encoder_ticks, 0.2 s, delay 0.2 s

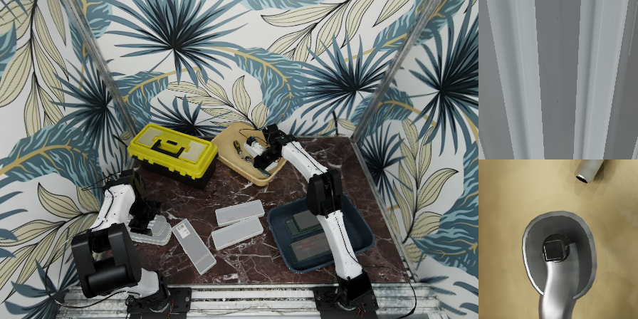R joints 21 147 135 -55 -18 -22, 525 -38 48, 23 43 -87, 74 -66 -13, 14. L joints 17 85 59 -67 7 -62, 227 355 85, -2 -12 -99, 98 -19 0, 72. Camera -112 54 883, 63 -1 -78, -1 -100 1
2291,3722,3588,1425,1848,1802,14,2242,3012,2723,1290,2125,1340,72

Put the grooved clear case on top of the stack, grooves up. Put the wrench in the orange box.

2291,3725,3562,1476,1830,1794,0,2246,3010,2682,1332,2128,1333,47
